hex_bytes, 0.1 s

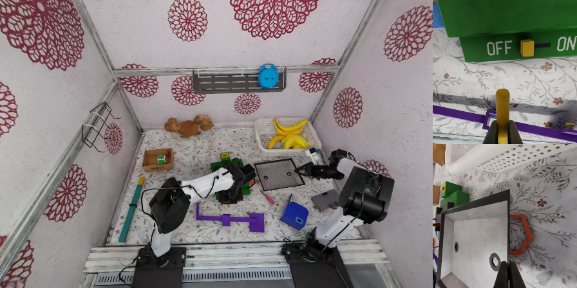R 400 790 478, -64 64 42, 74 66 12, 2. L 42 793 323, -4 100 1, 100 4 9, 11. Camera 881, -1 77 64, 100 2 0

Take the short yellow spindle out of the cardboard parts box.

800800800800800800FFF7EE8B18347F9807803FFF
